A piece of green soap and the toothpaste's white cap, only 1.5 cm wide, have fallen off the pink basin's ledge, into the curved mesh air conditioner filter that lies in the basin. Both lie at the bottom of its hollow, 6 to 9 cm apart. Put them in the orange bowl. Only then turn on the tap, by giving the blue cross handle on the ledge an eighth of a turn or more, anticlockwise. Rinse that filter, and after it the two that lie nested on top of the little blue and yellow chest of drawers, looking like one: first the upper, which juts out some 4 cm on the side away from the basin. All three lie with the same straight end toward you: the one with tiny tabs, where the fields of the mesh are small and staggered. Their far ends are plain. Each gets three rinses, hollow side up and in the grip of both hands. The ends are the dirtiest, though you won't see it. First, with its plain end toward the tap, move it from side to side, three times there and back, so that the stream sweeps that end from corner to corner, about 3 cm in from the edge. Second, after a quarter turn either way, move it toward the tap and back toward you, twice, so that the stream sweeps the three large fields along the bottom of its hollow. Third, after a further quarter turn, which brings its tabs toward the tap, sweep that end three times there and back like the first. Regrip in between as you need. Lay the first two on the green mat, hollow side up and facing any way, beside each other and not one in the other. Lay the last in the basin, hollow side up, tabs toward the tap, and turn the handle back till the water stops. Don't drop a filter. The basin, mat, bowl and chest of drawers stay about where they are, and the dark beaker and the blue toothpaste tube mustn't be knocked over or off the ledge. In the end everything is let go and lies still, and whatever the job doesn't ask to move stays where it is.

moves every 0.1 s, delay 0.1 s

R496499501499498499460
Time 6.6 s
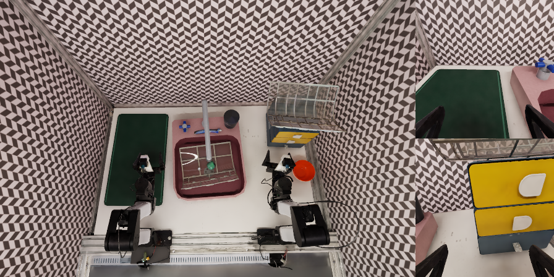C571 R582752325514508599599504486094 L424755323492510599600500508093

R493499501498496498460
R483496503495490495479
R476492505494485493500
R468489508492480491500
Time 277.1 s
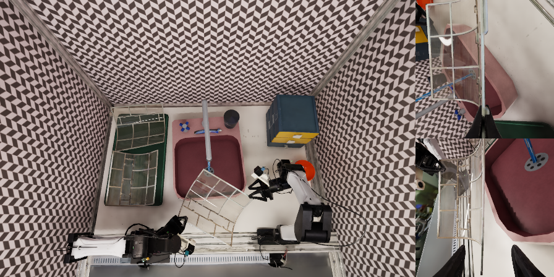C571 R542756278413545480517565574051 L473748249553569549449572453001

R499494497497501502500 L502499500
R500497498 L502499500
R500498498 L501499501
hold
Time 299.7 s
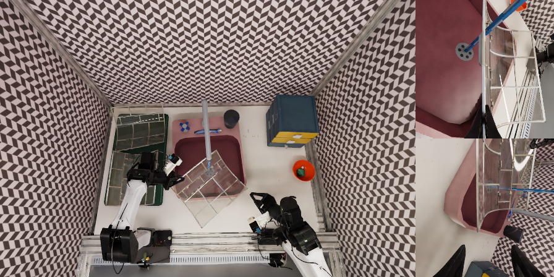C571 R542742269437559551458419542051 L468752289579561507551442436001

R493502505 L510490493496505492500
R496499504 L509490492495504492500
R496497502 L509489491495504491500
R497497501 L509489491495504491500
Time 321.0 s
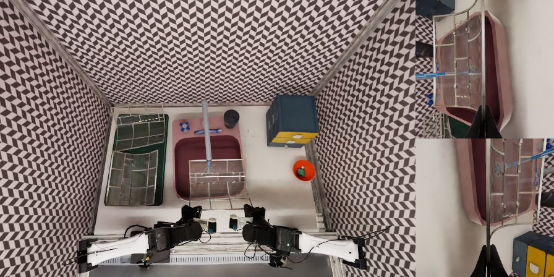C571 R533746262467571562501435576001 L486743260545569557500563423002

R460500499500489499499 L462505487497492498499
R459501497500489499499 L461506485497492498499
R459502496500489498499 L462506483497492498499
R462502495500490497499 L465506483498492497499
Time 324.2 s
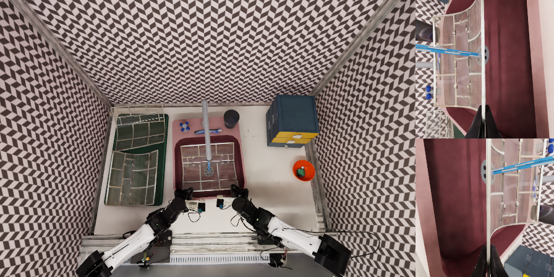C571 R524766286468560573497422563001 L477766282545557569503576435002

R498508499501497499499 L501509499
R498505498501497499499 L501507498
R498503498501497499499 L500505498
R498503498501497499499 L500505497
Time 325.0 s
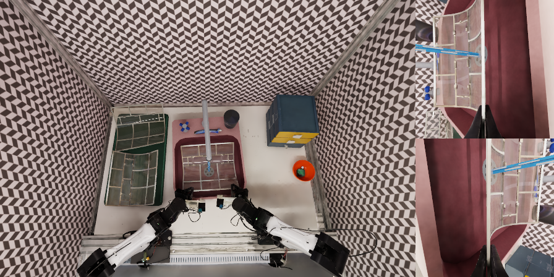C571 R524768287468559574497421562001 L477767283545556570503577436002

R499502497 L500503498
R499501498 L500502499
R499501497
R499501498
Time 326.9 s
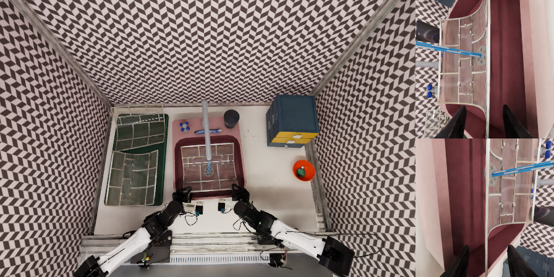C571 R525763282464557574496420560042 L475763279548553569506577437042

R550492481497502495500 L487464487494493499540
R552505487496502492500 L488472495492492500521
R546512489495500490500 L489482509491488497500
R537513489495497491500 L491484522491485493500
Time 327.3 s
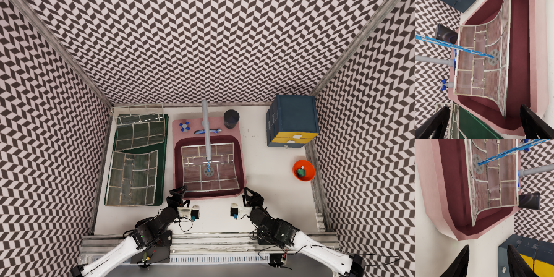C571 R538754278464553577503418558042 L472749275549551571513576436081

R521513490495496492500 L492490536492483489500
R509512491496495493500 L496491542494483486500
R501511492496495495500 L502489534497489485500
R499508494497495497500 L507482537500490482500
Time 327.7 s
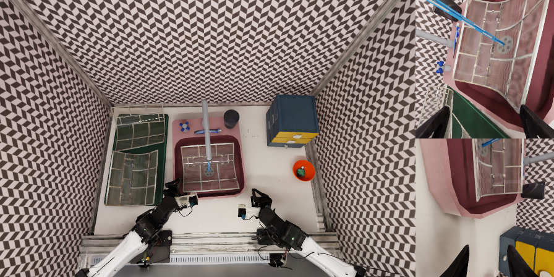C571 R546756276468556576500420560042 L467751284536557573529568432081

R498506495498496498500 L507478542501489481500
R498505496499497498500 L507476538503490482500
R499503497 L507476541503489482500
R499502499 L506477543503488481500
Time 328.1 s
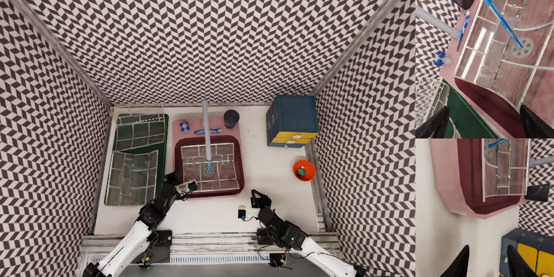C571 R545757275467558574497421561042 L466752294533557575545560434081

R500500500 L505478540503489484500
L504479542503488483500
L503479544502487482500
L502480540502488484500
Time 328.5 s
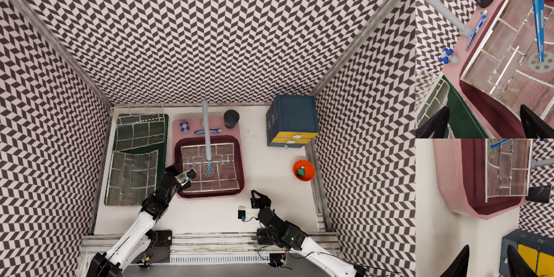C571 R545758275467559574495421561042 L466751305530555578560553440081

L502481543502487484500
L501482545502486483500
L501483541502488485500
L499485543502486484500
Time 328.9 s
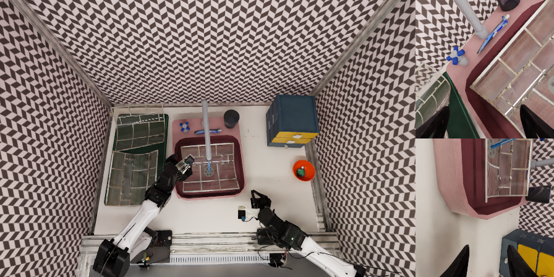C571 R545758275467559574495421561042 L466749317525554581574543448081

L499486544501485483500
L499486540502487486500
L497492542501485485500
L496497543501484484500
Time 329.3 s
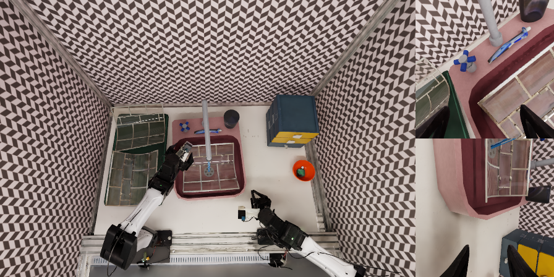C571 R545758275467559574495421561042 L466749327522553582585531457082

L496497537502486487500
L495501538502485487500
L496501537502485487500
L496500538503485487500
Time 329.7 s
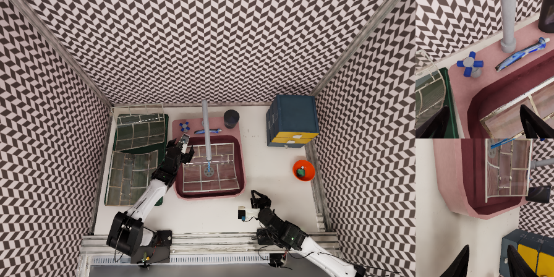C571 R545758275467559574495421561042 L465752336517553583593520468082

L495501535503486488500
L495500529503487490500
L495498527503489491500
L496497525503490492500
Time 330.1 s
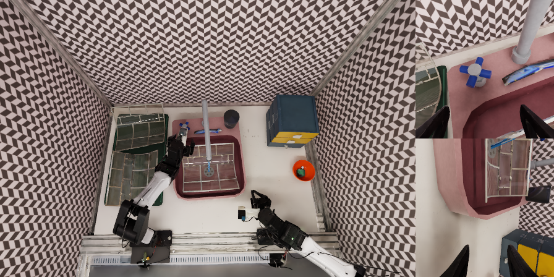C571 R545758275467559574495421561042 L465755344512553584597510480082

L495498522503492494500
L496498519503493495500
L496499518503493496500
L496499518503493496500
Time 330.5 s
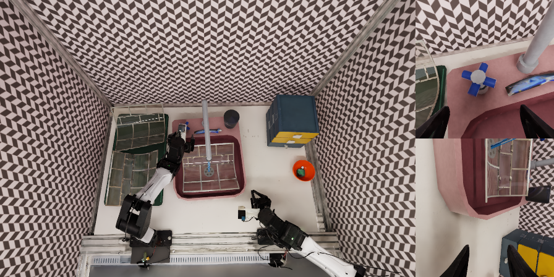C571 R545758275467559574495421561042 L465756348510552585599505486082

L496499519503494496500
L496498517503494496500
L496497514503496497500
L497496511503497498500
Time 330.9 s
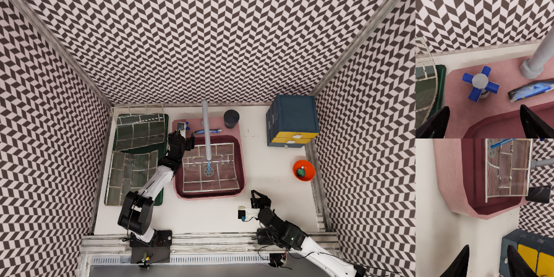C571 R545758275467559574495421561042 L464757350508552585599501490082

L498496510503497499500
L498496510502498500500
L498496510502498500500
L498497508
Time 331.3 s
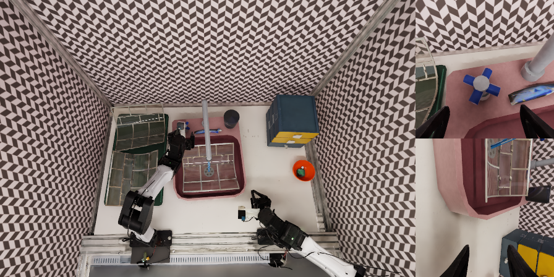C571 R545758275467559574496421561042 L464756352508552585600500491082

L498499504
L498501502
hold
hold
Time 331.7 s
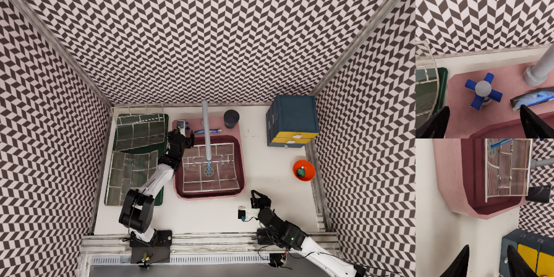C571 R545758275467559574496421561042 L464756353506551586600500492082

hold
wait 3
L501505509
L501510516
L502513519
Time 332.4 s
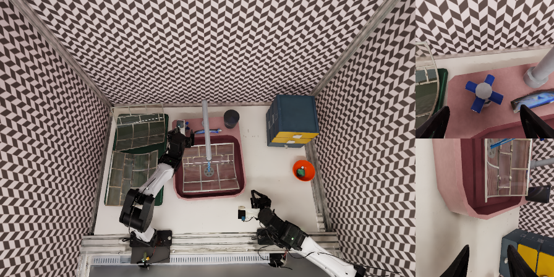C571 R545758275467559574496421561042 L464756355506550586600500493082

L501514516
L503510512
L503503508
L503501507
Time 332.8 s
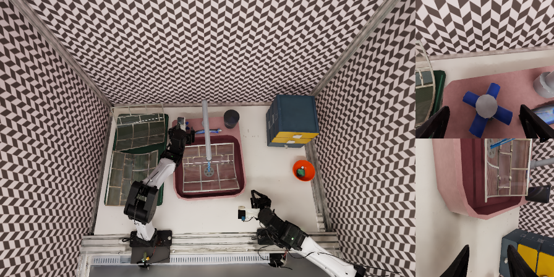C571 R545758275467559574496421561042 L463761360505551586600501494082

L503502507
L503504508
L503507507
L504507506
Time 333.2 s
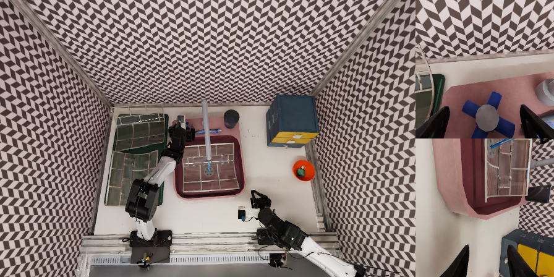C571 R545758275467559574496421561042 L463761363504550586600500495082

L504505505
L503503503
L503502501
L503502500
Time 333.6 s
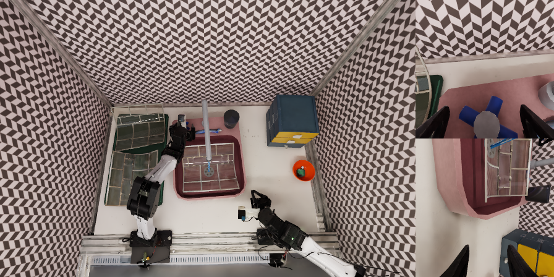C571 R545758275467559574496421561042 L464762364504550586600500495082

L503502500
L503502500
L503502500
L503502500
L502501500
hold
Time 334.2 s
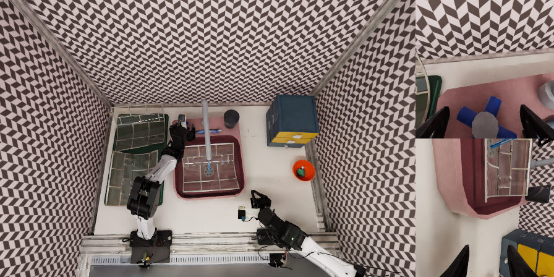C571 R545758275467559574496421561042 L464763364505550586600500493082

hold
hold
L500500500501500500462
L500500500501500500462
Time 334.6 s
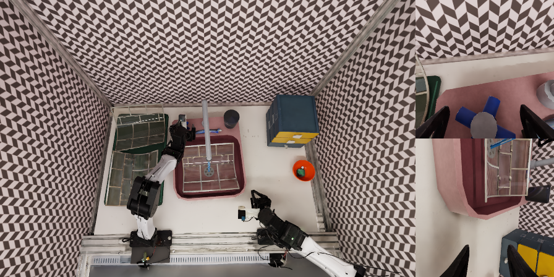C571 R545758275467559574496421561042 L464763364506550586600501493073

L500500499500500500479
L500501499500500500486
L500501499500499500486
L500501499500500500486
L500501498500507500490
L501502497500514500490
L502502496500520501490
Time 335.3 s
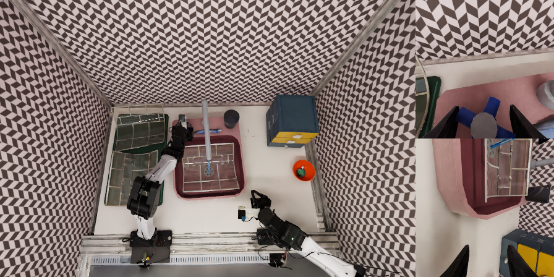C571 R545758275467559574496421561042 L464763365508550586600501491058

L503502496501523501490
L503502496500525501490
L503502496500525501490
L503502496500525501490
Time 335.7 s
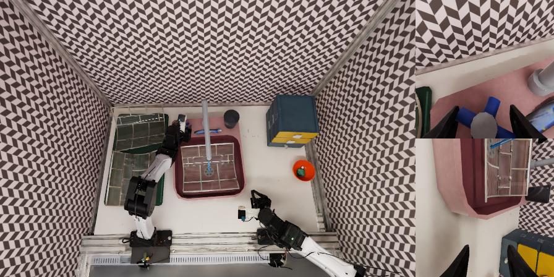C571 R545758275467559574496421561042 L465763364526550583595501470058

L502502496500525501490
L503502496500525502490
L502502496499526502490
L502502496499526502490
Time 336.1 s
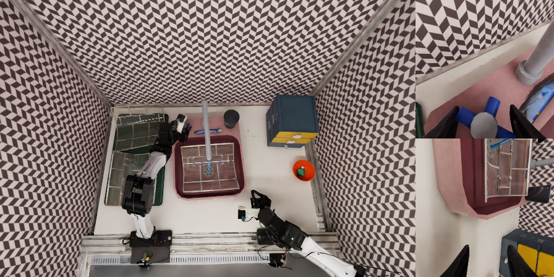C571 R545758275467559574496421561042 L466763364545549575586500448058

L502502496499526502490
L502502495499525502490
L502502496500524502490
L502502496500524502490
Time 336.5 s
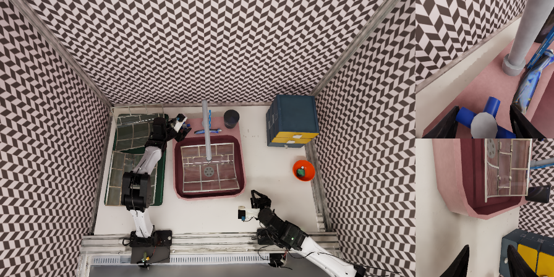C571 R545758275467559574496421561042 L467763363563549560569501428058

L502502496500523502490
L501502496500516502490
L501502497500509502490
L500502498500504501490
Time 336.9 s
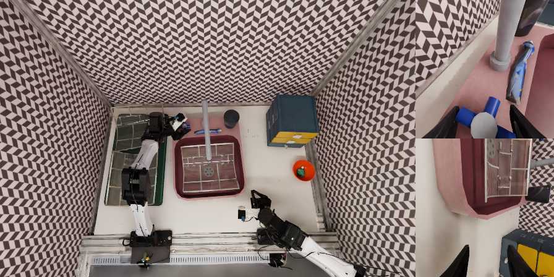C571 R545758275467559574496421561042 L468763363574549546553501415058

L499502499
L499502499500502502522
L499502499500502502522
L499502499499501501516
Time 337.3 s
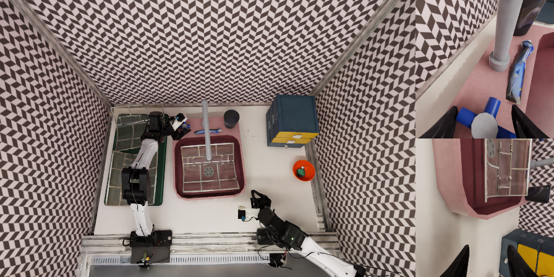C571 R545758275467559574496421561042 L468762363574549545551503414070

L499504497497500500500
L499504497496499500500
L500503497497499499500
L500493498500499499500
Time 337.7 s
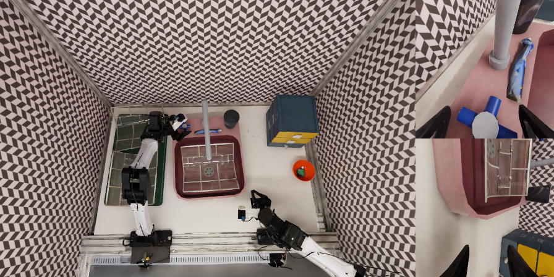C571 R545758275467559574496421561042 L468763363574550545550503413079

L500485499502499499500
L498474498504499499500
L497463496506499499500
L491460493506499499500
L487458490506500499500
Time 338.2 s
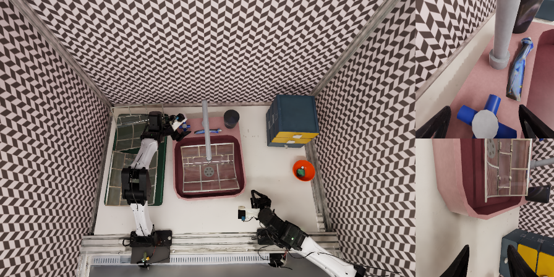C571 R545758275467559574496421561042 L467762363574550545550503414079

L486463488505500499500
L488471486504501499500
L495479486502502499500
L499482486502503498500
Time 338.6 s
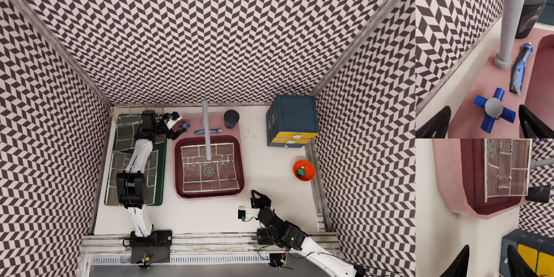C571 R545758275467559574496421561042 L461755362572549549553506415079

L500481486502503498500
L498479486502502498500
L497477486503502498500
L496476486503502498500
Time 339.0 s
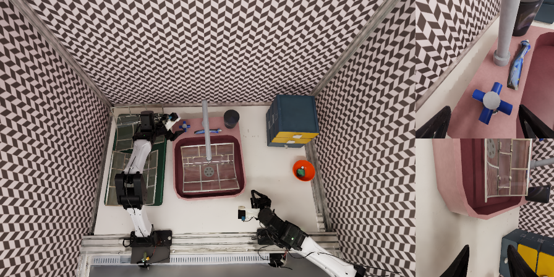C571 R545758275467559574496421561042 L460755361572550548552505415079

L498477487503502498500
L501480489503503498500
L504482490503503498500
L505483490503503498500
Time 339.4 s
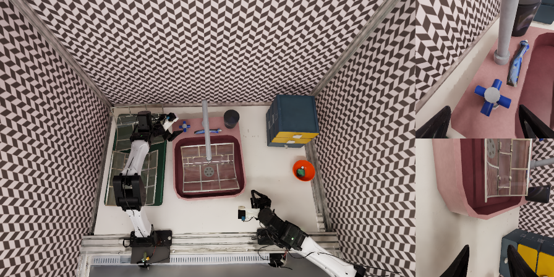C571 R545758275467559574496421561042 L458753360572550548552506415079

L504483491503502498500
L504483491503502498500
L504483493503502498500
L503487497503501498500
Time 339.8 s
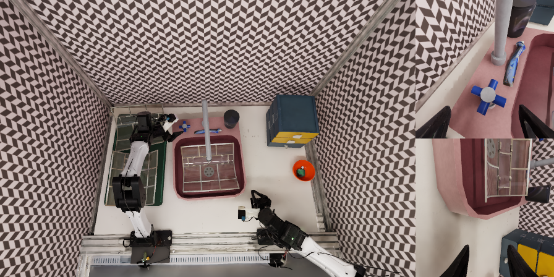C571 R545758275467559574496421561042 L458751358573549548552506415079

L502495498
L501502500
L500503501
L500501502
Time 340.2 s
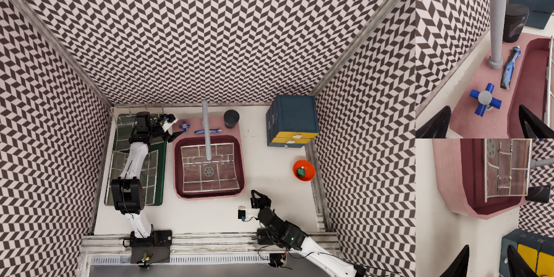C571 R545758275467559574496421561042 L459749357574547548551507414079

L500501502
L500502502
L500502501
L500502501
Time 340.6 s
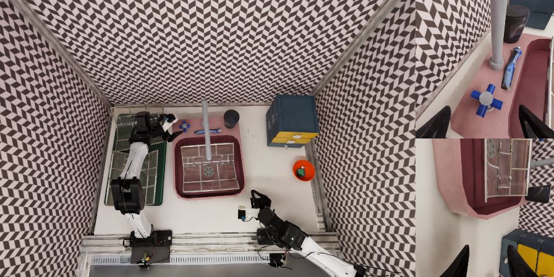C571 R545758275467559574496421561042 L459748357574546548551508414079

L500503500
L500503500
L500503500
L500503500
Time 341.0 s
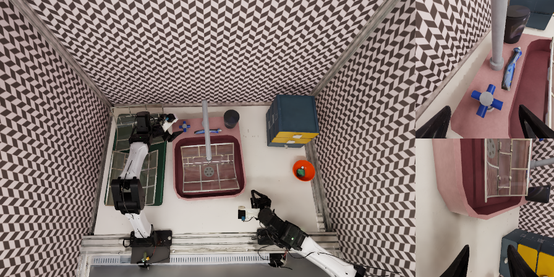C571 R545758275467559574496421561042 L459748357574546548551508414079

L500503500
L500503500
L500503500
L500502500
